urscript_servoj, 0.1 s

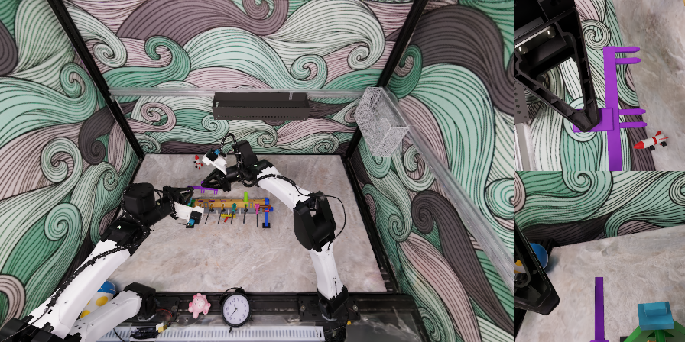R joints 36 122 107 -21 -61 -15, 352 127 259, -18 94 -29, 95 10 -28, 9. L joints -15 54 44 -12 16 99, 308 168 271, 78 -51 -36, -28 23 -93, 17. Camera -134 -53 896, 65 -1 -76, 0 -100 1
servoj([0.6220, 2.1340, 1.8694, -0.3712, -1.0613, -0.2606]) # right
rq_move(230) # right
servoj([-0.2657, 0.9416, 0.7605, -0.2070, 0.2815, 1.7224]) # left
rq_move(209) # left

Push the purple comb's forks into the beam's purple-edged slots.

servoj([0.5896, 2.3044, 2.0695, -0.6096, -1.0643, -0.3264]) # right
rq_move(255) # right
servoj([-0.2277, 0.8443, 0.7648, -0.3102, 0.3107, 1.7339]) # left
rq_move(213) # left
